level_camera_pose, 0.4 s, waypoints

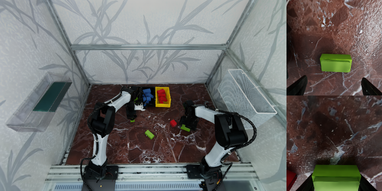R 313 865 406, -1 100 0, 91 0 -42, 63. L -89 818 494, 0 100 1, 19 1 -98, 87. Camera 884, 0 77 64, 100 0 0
R578716352499600500591500458063 L478704373500600501519501402087

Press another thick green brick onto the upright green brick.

R578711350500600497590498457022 L478704373500600501519501402088
